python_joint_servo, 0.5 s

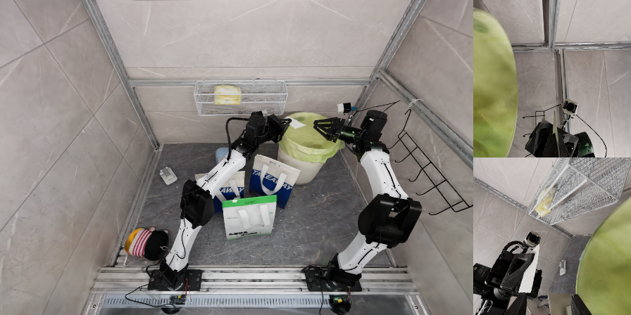R joints -13 101 96 -6 -70 45, 476 -255 388, 54 84 -7, 43 -34 -84, 39. L joints -38 129 128 3 18 -91, 496 -143 391, 57 -82 4, -2 3 100, 0. Camera -122 62 887, 65 1 -76, 0 -100 -1
right.servo_j([-0.226, 1.764, 1.668, -0.112, -1.227, 0.794])
right.gripper.move(0.039)
left.servo_j([-0.656, 2.256, 2.242, 0.052, 0.308, -1.590])
left.gripper.move(0.000)

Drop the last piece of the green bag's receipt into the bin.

right.servo_j([-0.068, 1.724, 1.534, 0.162, -1.128, 1.489])
right.gripper.move(0.041)
